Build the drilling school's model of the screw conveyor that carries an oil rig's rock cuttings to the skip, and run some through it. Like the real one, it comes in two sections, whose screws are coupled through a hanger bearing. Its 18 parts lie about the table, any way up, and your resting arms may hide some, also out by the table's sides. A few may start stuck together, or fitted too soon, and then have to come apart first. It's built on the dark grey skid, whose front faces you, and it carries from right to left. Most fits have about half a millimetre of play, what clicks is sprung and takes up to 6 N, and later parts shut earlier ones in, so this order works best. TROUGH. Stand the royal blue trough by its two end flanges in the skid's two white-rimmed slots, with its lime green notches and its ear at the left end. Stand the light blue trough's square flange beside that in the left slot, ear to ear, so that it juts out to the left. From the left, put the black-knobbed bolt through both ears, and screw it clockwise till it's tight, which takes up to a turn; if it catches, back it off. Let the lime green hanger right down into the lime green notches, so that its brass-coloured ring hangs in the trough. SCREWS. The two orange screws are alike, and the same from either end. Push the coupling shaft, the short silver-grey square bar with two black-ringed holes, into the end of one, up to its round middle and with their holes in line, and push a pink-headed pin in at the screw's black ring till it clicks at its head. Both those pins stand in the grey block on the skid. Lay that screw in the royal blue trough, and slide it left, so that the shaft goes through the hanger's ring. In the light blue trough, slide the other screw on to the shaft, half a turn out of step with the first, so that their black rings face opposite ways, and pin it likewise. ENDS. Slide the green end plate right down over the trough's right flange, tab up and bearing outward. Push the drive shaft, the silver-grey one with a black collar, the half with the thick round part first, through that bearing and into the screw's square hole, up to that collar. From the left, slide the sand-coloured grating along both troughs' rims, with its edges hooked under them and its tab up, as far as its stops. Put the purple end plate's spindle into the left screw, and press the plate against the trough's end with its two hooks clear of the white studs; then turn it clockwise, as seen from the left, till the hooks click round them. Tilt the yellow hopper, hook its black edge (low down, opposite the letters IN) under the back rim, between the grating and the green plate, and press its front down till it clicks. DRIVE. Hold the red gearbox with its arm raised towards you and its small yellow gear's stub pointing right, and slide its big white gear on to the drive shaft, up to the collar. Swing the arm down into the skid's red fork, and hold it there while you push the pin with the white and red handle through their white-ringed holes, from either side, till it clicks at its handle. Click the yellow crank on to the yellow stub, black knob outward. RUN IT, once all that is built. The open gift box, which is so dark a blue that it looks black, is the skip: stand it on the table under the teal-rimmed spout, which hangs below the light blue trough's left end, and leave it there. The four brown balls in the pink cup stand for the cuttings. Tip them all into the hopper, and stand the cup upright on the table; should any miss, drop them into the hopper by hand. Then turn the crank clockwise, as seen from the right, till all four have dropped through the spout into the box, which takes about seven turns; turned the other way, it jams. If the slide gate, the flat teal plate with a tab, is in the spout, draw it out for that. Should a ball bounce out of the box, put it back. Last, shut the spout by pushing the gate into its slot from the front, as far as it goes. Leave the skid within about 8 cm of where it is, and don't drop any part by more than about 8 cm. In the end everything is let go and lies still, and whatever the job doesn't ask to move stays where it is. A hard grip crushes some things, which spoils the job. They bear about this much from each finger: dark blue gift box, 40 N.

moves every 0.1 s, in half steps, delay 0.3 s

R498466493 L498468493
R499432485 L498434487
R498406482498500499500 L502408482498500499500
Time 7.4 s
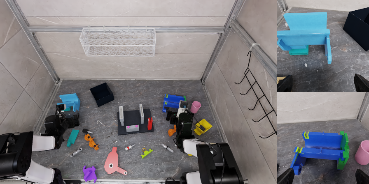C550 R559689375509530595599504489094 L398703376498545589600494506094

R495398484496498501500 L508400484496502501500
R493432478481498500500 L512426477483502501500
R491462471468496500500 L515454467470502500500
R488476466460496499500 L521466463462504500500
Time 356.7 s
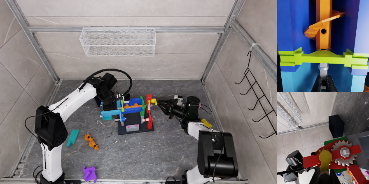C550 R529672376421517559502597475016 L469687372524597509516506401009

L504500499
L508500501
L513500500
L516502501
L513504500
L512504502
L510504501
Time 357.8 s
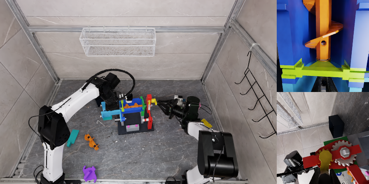C550 R529672376421517559502597475016 L472687372524596510515506401009

L512502502
L510502501
L503502499
hold
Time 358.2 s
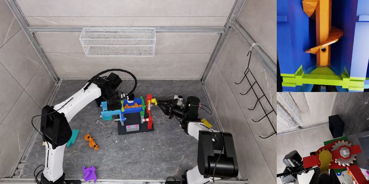C550 R529672376421517559502597475016 L475687373524597510515506401009

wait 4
L502502501500500500514
L502502501500500500505
hold
hold
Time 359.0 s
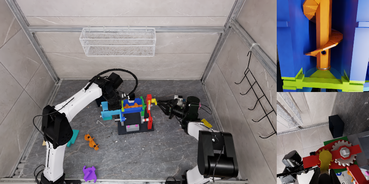C550 R529672376421517559502597475016 L475687373524597510515506401010

hold
hold
hold
hold
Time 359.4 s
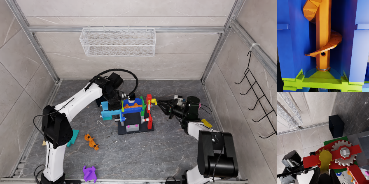C550 R529672376421517559502597475016 L476687373524597510515506401014

hold
L492484499
L485466499
L482454498
L482450492
L477456488
L474460485495500502500
L466454476492484499530
L459450467491468497530
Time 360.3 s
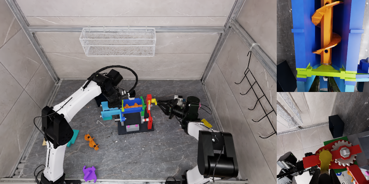C550 R529672376421517559502597475016 L476681374525596512515508402014

L454444457489454494517
L452428450491446490500
L450426449493442489500
L451436452493438489500
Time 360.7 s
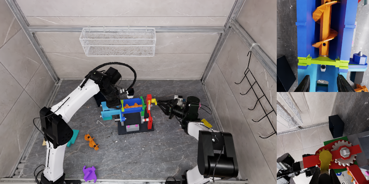C550 R529672376421517559502597475016 L474677372524596510522505403043

L451456452492438491500
L452466456492438493500
L453472459494438492500
L455470464497436490500
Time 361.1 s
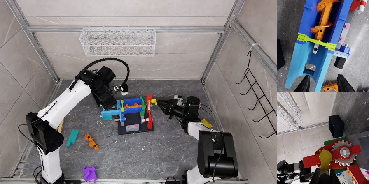C550 R529672376421517559502597475016 L469669365526596512546499411044

L455472464499436491500
L459472467501436492500
L459476467501438492500
L459480467501438492500
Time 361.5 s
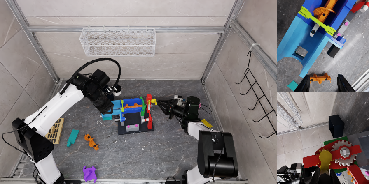C550 R529672376421517559502597475016 L464667358525596513569491428044

L459482465501438492500
L460484463501438492500
L462488464501438492500
L461492466501438492500
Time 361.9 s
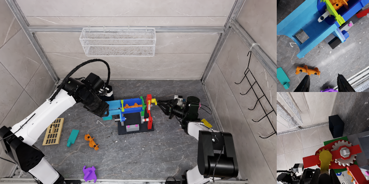C550 R529672376421517559502597475016 L459666352524596516587486452044

L459498465501438492500
L459502467501438492500
L459510467500438494500
L459514467500438494500
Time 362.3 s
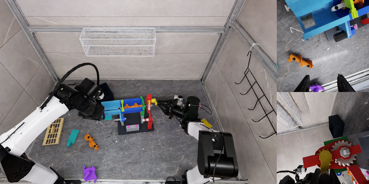C550 R529672376421517559502597475016 L455666346523595519596481479044

L459528467500438494500
L459538467500438494500
L461552472502440494500
L463562477504444493500
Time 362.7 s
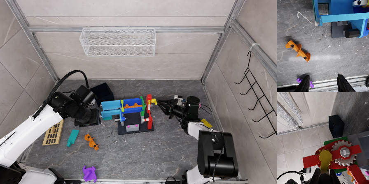C550 R529672376421517559502597475016 L450669340520596521597478507044

L469558485506452494500
L474560491508458494500
L478562497510462495500
L480566495508466496500
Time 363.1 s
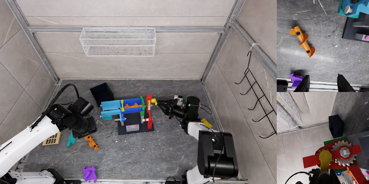C550 R529672376421517559502597475016 L445680334516596521591477534044

L483548501510474497500
L486536504511476498500
L485530506511480498500
L484530503511480499500
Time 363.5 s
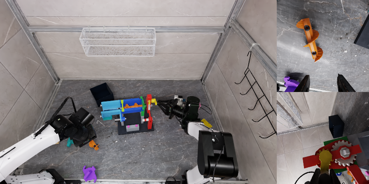C550 R529672376421517559502597475016 L442690330514597521584477548044

L482526502508484501500
L484520503510486501500
L484514503510488501500
L483514501508490501500
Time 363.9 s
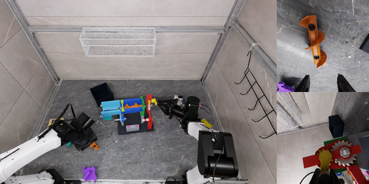C550 R529672376421517559502597475016 L441698330514596522579475557044

L483514501508490503500
L484514499508490503500
L484514499508490503500
L483512501508492503500
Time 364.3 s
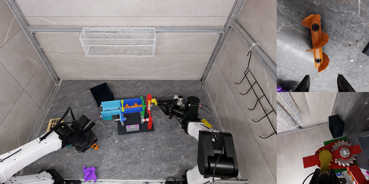C550 R529672376421517559502597475016 L441701329514596523575474560044

L483504501508494503500
L484500503507496504500
L484498503507498504500
L483498501507498504500
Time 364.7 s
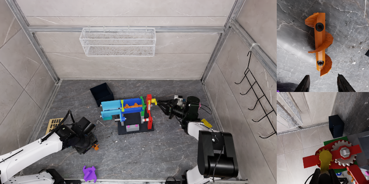C550 R529672376421517559502597475016 L440704329514596524573474563044

L483498501507498504500
L483498501507498504500
L485498501504498506500
L489500501502498505500
L494502500
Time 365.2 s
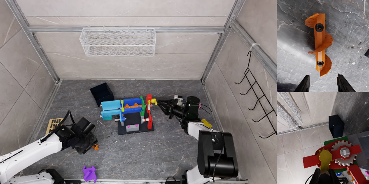C550 R529672376421517559502597475016 L440704329514596525573473563044

L494502498
L497502497
L497502497
hold
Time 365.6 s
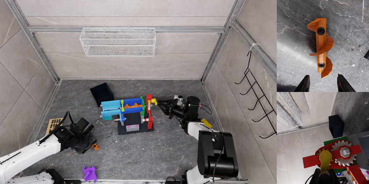C550 R529672376421517559502597475016 L439704329512595527573473563044

hold
L501518503
L502532505
L501540509499500502500
L506536515
L510528520
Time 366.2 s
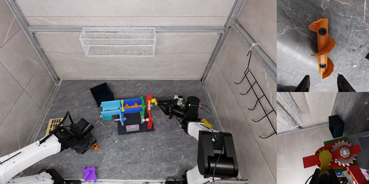C550 R529672376421517559502597475016 L438705329511596527573474563044

L510522520
L508514520
L507514517
L505514516
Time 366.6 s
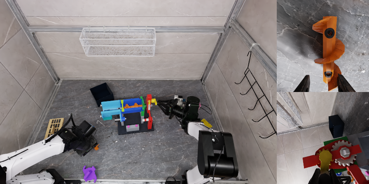C550 R529672376421517559502597475016 L438711329510596525573476564044

L503520516
L502518513
L502512513
L502506511
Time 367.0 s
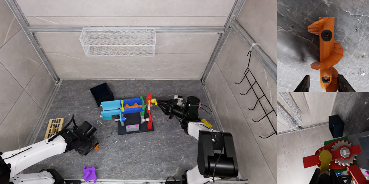C550 R529672376421517559502597475016 L439713330511596526573475563044

L502504511
L501506509
L500504506
L501504504
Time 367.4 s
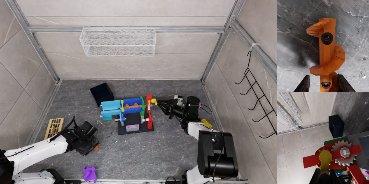C550 R529672376421517559502597475016 L439714331511596526573474564044

hold
hold
hold
L500500500500500500460
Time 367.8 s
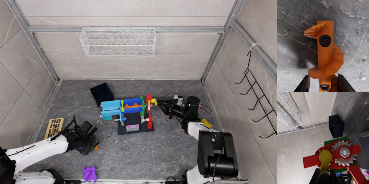C550 R529672376421517559502597475016 L439714332511596527573474563044

L500500500500500500460
L500500500500500500477
L500500500499500502484
L500500500500500500484
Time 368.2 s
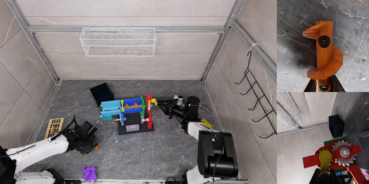C550 R529673376421517559502597475016 L439715332511596527573474563020

L500500500500498500484
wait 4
L500468500499500502490
L500436500499502502490
L504408514502518505490
L507392523506534506490
L504400525506546513490
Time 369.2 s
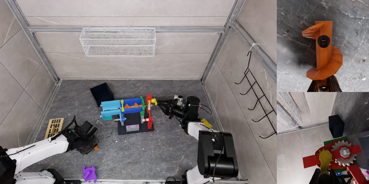C550 R529673376421517559502597475016 L439714331510596526573475563017

L499412521503554516490
L497422516502558520490
L498426518500560519490
L501426517500562519490
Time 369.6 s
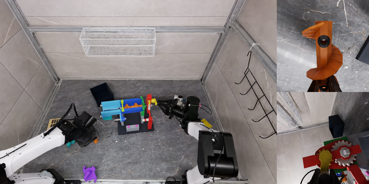C550 R529673376421517559502597475016 L441699337512595529581474552017

L502424520502564518490
L504424518502564518490
L504426518501564517490
L506432519501564517490
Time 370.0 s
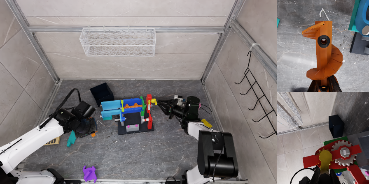C550 R529673376421517559502597475016 L441688341510595529593481532017

L506438519501564517490
L507446517501564515490
L507452517501564515490
L506460519504564514490
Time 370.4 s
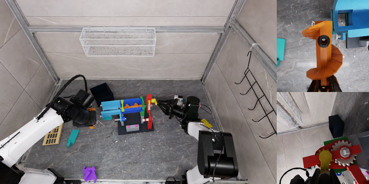C550 R529673376421517559502597475016 L442677346510595528599489505017

L507464522504564514490
L509470524504564514490
L512474527504564512490
L512482527504562512490
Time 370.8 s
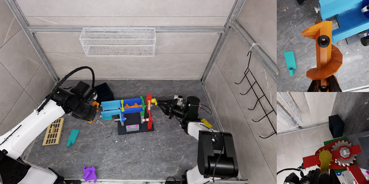C550 R529673376421517559502597475016 L443670351509596527596499473017

L512488527504562512490
L514492528507564511490
L515496530507564511490
L516500533508564509490
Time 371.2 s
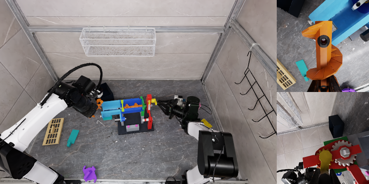C550 R529673376421517559502597475016 L444668356508596526585507448017

L519500538509564510490
L520502541510564508490
L522502541511562506490
L520494534510546501490
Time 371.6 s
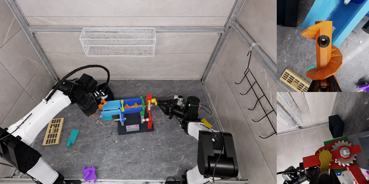C550 R529673376421517559502597475016 L444670359506597524568513428017

L521492532511544499490
L521490531511542499490
L521492532509540499490
L519492525508530496490
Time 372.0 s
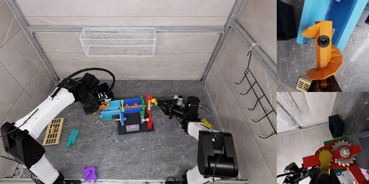C550 R529673376421517559502597475016 L444673363505597523544518412017

L519492525508528496490
L518490523508528496490
L519492525508530496490
L518494527507530498490
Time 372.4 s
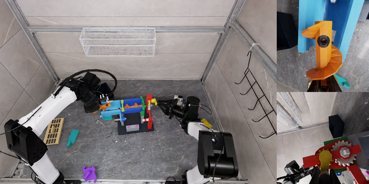C550 R529673376421517559502597475016 L445675366505597523530521407017

L519492524506526496490
L519488517506518494490
L517484512505512491490
L516484510505508491490
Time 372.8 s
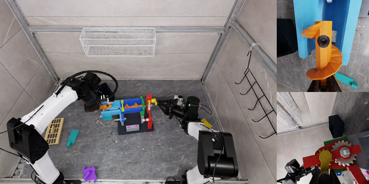C550 R529673376421517559502597475016 L445676368505597524518522404017

L516484510505506491490
L516484510506504489490
L514486509503504491490
L511490506503502492490
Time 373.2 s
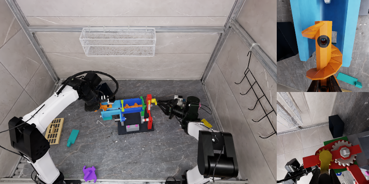C550 R529673376421517559502597475016 L446676369506597524512523403017

L505492504
hold
hold
hold
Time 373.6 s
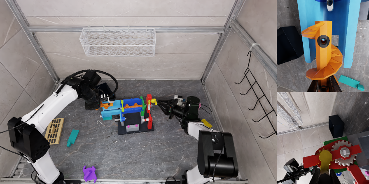C550 R529673376421517559502597475016 L447675370510596526511524404017

hold
L503514497492498499490
L507528492482498496490
L509542492476498496490
L507550492473498497490
L504548489473498499490
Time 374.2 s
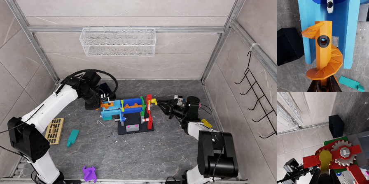C550 R529673376421517559502597475016 L448675370511596525511524403017

L504540489475498498490
L502526488481498500490
L499522489484498499490
L499520489485498501490
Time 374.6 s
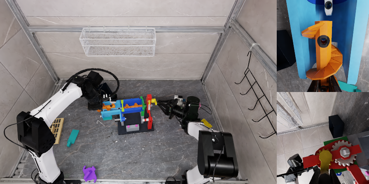C550 R529673376421517559502597475016 L449681371513598516512515402017

L497524490485498501490
L497520490487498502490
L501518490489498502490
L505516491489498501490
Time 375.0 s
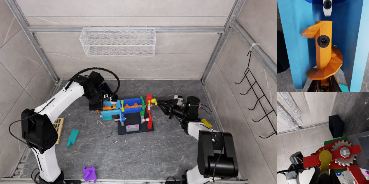C550 R529673376421517559502597475016 L450684371514598510513508401017

L508512490491500501490
L510512491493500502490
L508510490493500502490
L505508491493500502490
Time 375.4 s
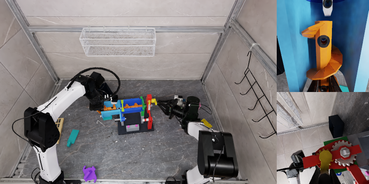C550 R529673376421517559502597475016 L450686371514599507513505401017

L505508491495498502490
L505508491
L505508491
L503508491
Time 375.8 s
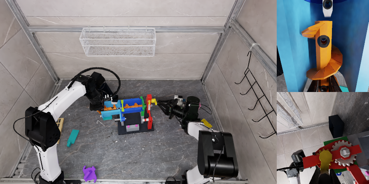C550 R529673376421517559502597475016 L450686371514599506513504401017

L503508491
L503506492
L501506492
L498504495
L498502495
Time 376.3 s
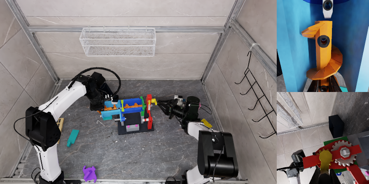C550 R529673376421517559502597475016 L451687371514599506514504401017

L497502497
L497502497
hold
hold
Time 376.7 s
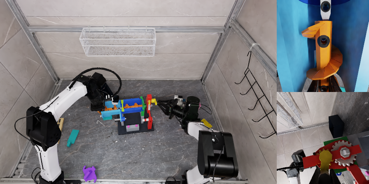C550 R529673376421517559502597475016 L451687370514599505514503401017

hold
L501500498
L503500497
L505500498
L507502498
L506500500
L506500502
L508500503
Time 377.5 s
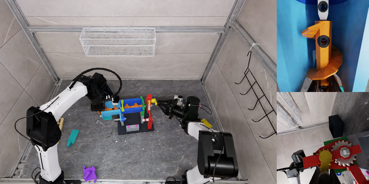C550 R529673376421517559502597475016 L451687370513599504514502401017

L509500505
L511498504
L511498504
L511498504
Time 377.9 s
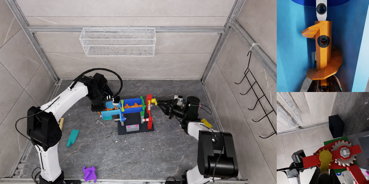C550 R529673376421517559502597475016 L452688370513599504514502401017

L511498504
L511498504
L511498504
L511498504
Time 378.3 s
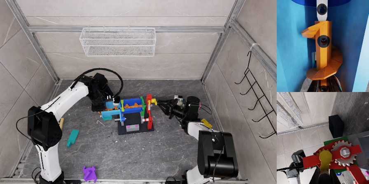C550 R529673376421517559502597475016 L452688370512599504514502401017

L511498504
L509498505
L509500503
L508500503
